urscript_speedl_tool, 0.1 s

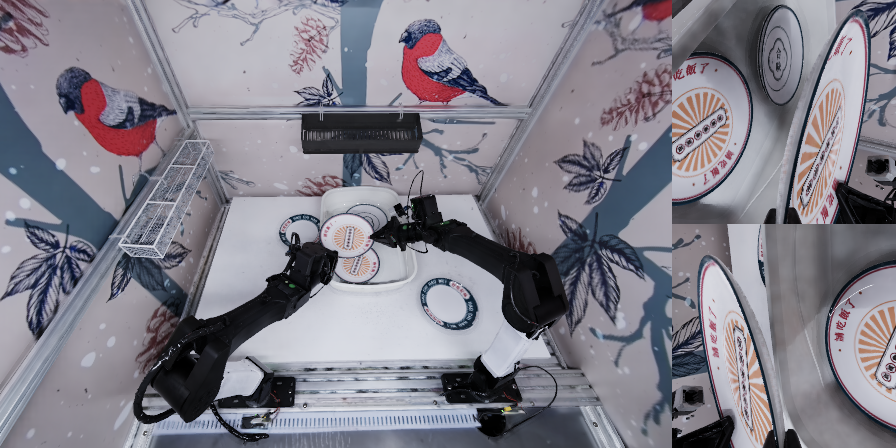R 125 686 526, -82 52 25, 52 85 -6, 4. L -1 694 466, 43 46 78, 23 -89 40, 4. Camera 868, 0 76 65, 100 0 0

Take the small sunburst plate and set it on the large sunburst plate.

speedl(in_tool([-0.001, 0.005, -0.001, 0.00, 0.00, 0.00]), a=5) # right
rq_move(255) # right
speedl(in_tool([-0.001, -0.004, 0.001, 0.00, 0.00, 0.00]), a=5) # left
rq_move(255) # left
